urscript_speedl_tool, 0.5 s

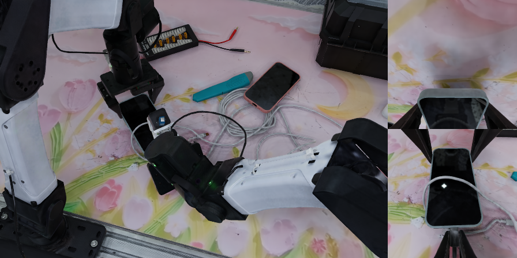R -65 673 354, -38 63 68, 88 1 48, 9. L -134 673 475, 3 99 -14, 87 4 50, 74. Camera 720, -1 85 52, 100 1 0

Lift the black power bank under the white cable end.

speedl(in_tool([-0.006, 0.001, -0.015, 0.00, 0.03, 0.02]), a=5) # right
rq_move(255) # right
speedl(in_tool([-0.013, 0.004, 0.004, -0.03, -0.06, 0.05]), a=5) # left
rq_move(163) # left
